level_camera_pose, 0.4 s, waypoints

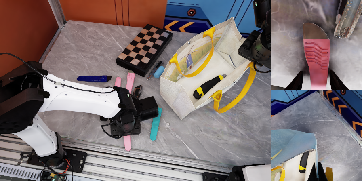R 368 406 398, 39 79 48, 73 5 -68, 4. L -38 669 267, -4 99 13, 99 2 10, 49. Camera 687, 0 83 56, 100 0 0
R592602349539579548573505432004 L490667317496599513599502510049

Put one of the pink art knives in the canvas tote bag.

R592601349539579548573505432000 L491668317497599513599501510047
